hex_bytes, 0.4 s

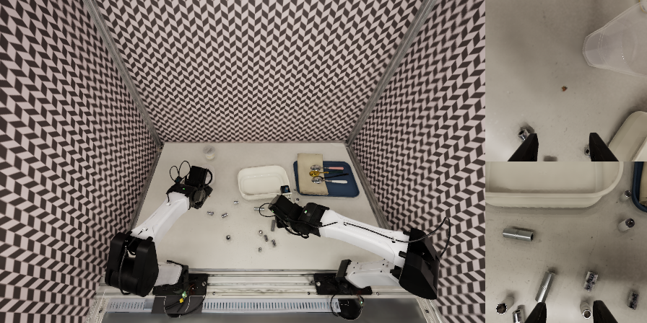R 156 760 338, -5 85 53, 99 -2 13, 36. L -190 773 436, -3 87 49, 56 -39 73, 41. Camera 882, -1 78 63, 100 2 0

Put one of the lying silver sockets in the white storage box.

5B85798878AD3967669926FD7728E0C366623A78D9
